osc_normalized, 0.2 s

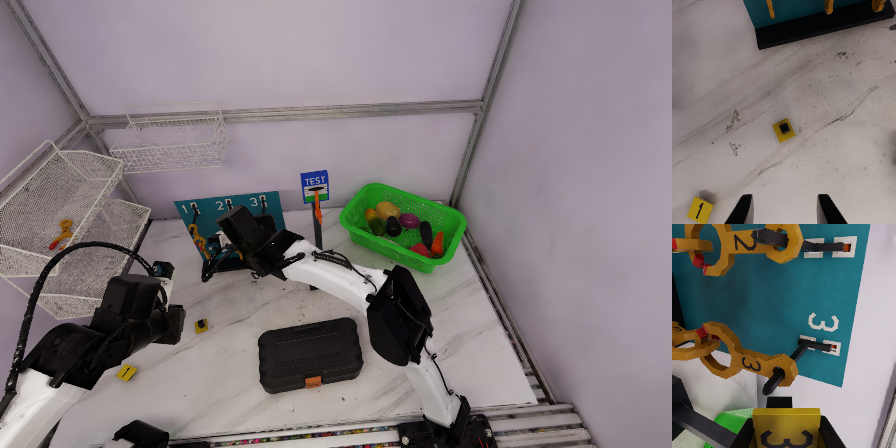R 435 79 253, 89 9 -45, 44 5 89, 31. L 229 261 214, 65 3 -76, -12 -98 -14, 33. Camera -126 -65 822, 69 -5 -72, -8 -100 -1

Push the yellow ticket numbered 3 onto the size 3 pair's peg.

[0.003, 0.003, -0.010, -0.003, 0.003, -0.002, 1.00, 0.000, 0.000, 0.000, 0.000, 0.000, 0.000, 0.26]
